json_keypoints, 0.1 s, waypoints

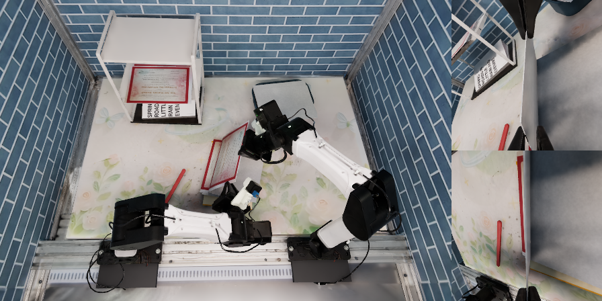R 281 -58 171, 14 55 -83, -20 -80 -56, 2. L 178 -15 139, 94 5 -33, -18 -77 -62, 11. Camera -123 17 963, 46 -3 -89, -2 -100 2
{"right": {"points": [264.0, -123.9, 270.0, 282.8, -49.6, 177.0, 278.4, -67.2, 164.7]}, "left": {"points": [64.6, -20.5, 178.8, 174.9, -26.5, 129.3, 180.4, -3.0, 148.2]}}

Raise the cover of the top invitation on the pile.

{"right": {"points": [261.4, -129.9, 269.2, 279.7, -55.2, 176.6, 275.5, -71.1, 165.1]}, "left": {"points": [69.5, -23.4, 184.0, 180.0, -28.8, 136.2, 183.9, -12.9, 147.7]}}
